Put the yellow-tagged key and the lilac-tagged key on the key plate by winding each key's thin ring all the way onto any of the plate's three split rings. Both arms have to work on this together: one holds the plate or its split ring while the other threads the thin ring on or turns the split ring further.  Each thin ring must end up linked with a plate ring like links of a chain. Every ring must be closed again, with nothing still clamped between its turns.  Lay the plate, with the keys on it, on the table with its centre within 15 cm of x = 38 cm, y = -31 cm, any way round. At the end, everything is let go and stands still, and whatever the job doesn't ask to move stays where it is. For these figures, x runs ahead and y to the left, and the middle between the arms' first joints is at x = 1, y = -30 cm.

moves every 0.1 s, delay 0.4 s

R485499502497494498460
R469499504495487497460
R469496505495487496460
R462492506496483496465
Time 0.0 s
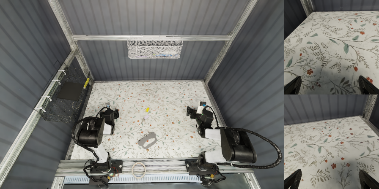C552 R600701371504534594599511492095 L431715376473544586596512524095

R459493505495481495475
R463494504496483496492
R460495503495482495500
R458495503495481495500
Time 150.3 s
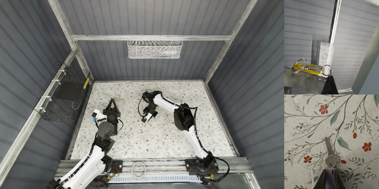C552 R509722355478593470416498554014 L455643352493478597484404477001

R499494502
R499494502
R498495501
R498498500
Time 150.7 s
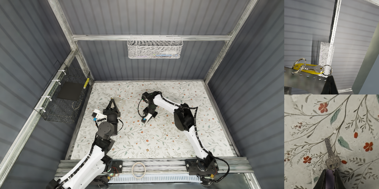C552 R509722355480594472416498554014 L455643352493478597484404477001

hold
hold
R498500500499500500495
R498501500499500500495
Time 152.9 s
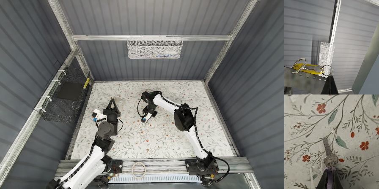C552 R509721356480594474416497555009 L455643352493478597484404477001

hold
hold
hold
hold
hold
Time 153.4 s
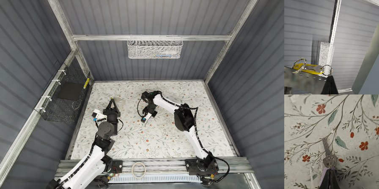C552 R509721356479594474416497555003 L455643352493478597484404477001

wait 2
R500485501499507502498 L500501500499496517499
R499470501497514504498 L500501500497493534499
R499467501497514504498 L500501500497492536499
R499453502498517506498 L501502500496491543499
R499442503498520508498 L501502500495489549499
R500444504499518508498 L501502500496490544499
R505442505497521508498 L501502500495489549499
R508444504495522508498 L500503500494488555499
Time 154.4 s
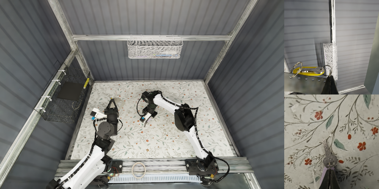C552 R508719354477593471421500562003 L455643352493477597509403478001

R508455503496518507498 L500504501495490545499
R519459503496518507498 L500504501495490547499
R529464502495519508498 L501503500494489550499
R530471502496517507498 L501504500495491545499
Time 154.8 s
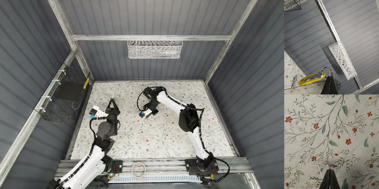C552 R508706354468591473434498575003 L454643352493477597552416484001

R532471506497518509498 L515508497494495530499
R531471506499518510498 L529513494493500515499
R529474504499516509498 L532515493492501506499
R532472506499517510498 L529516493492499501499
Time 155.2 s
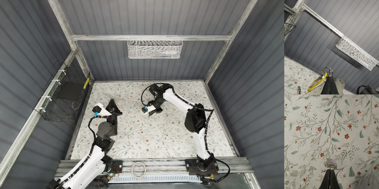C552 R514697354460588473449502586003 L454642352493477597585447493001

R533472507500518510498 L526514493493497498499
R532475504499517510498 L523510493494497497499
R533474504500517510498 L523508492495497496499
R533473504500517511498 L524508492495497495499
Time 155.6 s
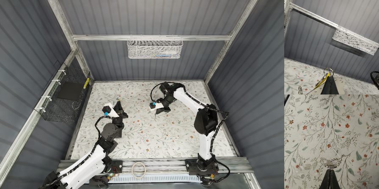C552 R526692354451584477465506594003 L465646350501482598592462492001

R531475503500515510498 L522506492496497495499
R534475503500516510498 L525507492496498495499
R535475501499516510498 L526509492496498495499
R533477499498515509498 L525509493496498495499
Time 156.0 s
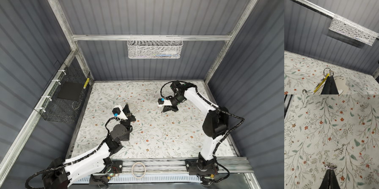C552 R537686355442580483483508598003 L477652347504491599593464493001

R521481498487523506498 L528510492496498496499
R507487496475531503498 L529510492496498496499
R501491495472532502498 L527509492496498497499
R500493495465538500498 L528511493496498493499
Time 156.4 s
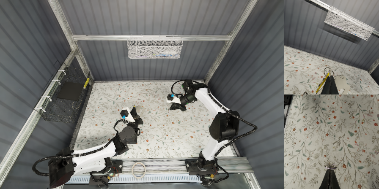C552 R551680357433574493502511599002 L490656344507496600592461492001

R500492496459544499498 L530512495497498489499
R500492497467537500498 L523512497497498491499
R500492497463541499498 L523512498497499486499
R500492498458546499498 L523509498497499480499
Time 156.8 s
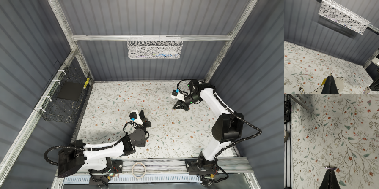C552 R553679356431572495530536588002 L500658341509499600590458491001

R501492498452553498498 L530510498496499475499
R501492498448556498498 L533514498496500474499
R501492498447557498498 L533515499495499473499
R501492499446558498498 L532516499495499473499
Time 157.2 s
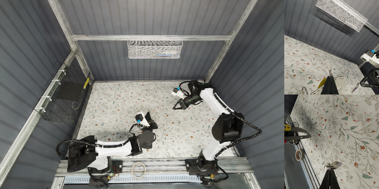C552 R553679356431572494557560556002 L509662340510501599586450492001

R501493499446559497498 L533515499495499473499
R501493499445559497498 L532517498494499474499
R501493499446559497498 L532518498494499475499
R502493500446559497498 L532519498494499475499
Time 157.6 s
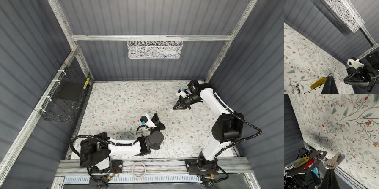C552 R553679355430571494571569484002 L521665339513502599570429493001

R502493500446559496498 L532520498494499476499
R502492501447559496498 L532521499494498476499
R502493502463543497498 L531520500493498477499
R503493502480527499498 L527519500494498479499
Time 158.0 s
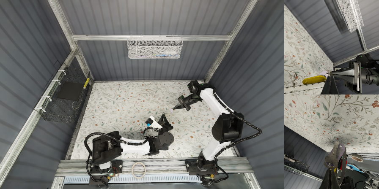C552 R552678355429570493538530413002 L535668338515503599544410496001

R503494502493514500498 L519517500495498484499
R502494501499507500498 L511516505496498491499
R502494501502504500498 L507514510497498496499
R502493501504502500498 L505512513
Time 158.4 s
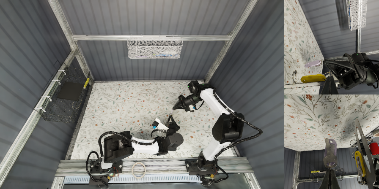C552 R552678355429570494495486401002 L546672338517505598518402502001

R502494501504501500498 L504511513498499500499
R501497501503500500498 L502512514
L502511512
R501502500 L502511511
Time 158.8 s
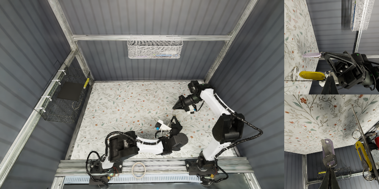C552 R552678355429570495489482402002 L550673338517506598508400504001

L503511511499499502499
L502511510
L501510508
L499509505
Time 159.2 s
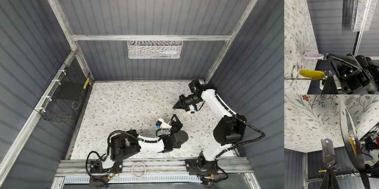C552 R552676355428570497489485402002 L551674342517506598506400505001

L499507504
L499507504
L499507504
L498506502
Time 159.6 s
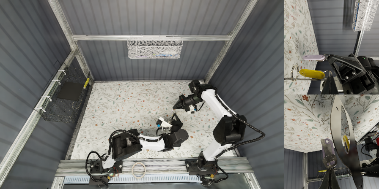C552 R552676355428570497489485402002 L552675344518506598506400505001

L499504501
hold
hold
hold
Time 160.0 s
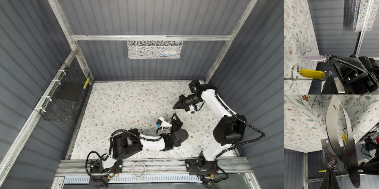C552 R552676355428570498489485402002 L552676344517507598506400505001

hold
hold
hold
hold
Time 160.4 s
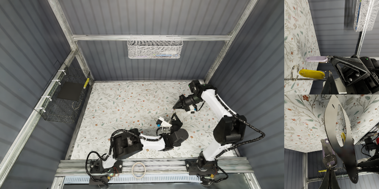C552 R552676355428570498489485402002 L552677344517507598507400506001

R501510507499499493499
R501519513498497485499
R501526520498496479499
R500532522497495476499
R501534520497495475499
R503534519497496474499
